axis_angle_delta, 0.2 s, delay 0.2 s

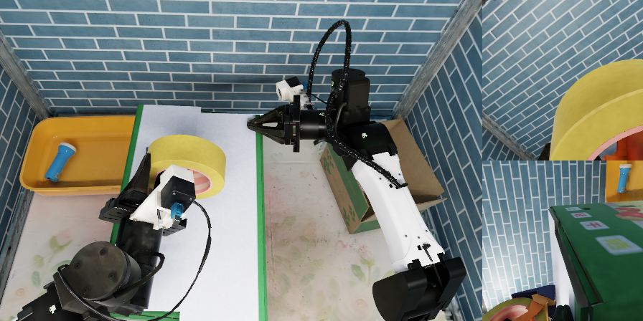R 422 -52 398, 12 98 -17, -3 -17 -99, 0. L 267 105 504, 99 -10 6, -5 -82 -57, 24. Camera -5 5 963, 52 -5 -85, -2 -100 4

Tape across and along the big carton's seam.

right position: 0.6 -0.1 -3.1; rotation: -0.35 0.91 -0.23 6.2
left position: -0.5 -10.1 -1.2; rotation: -0.49 0.24 -0.83 7.7; gripper: 0.0
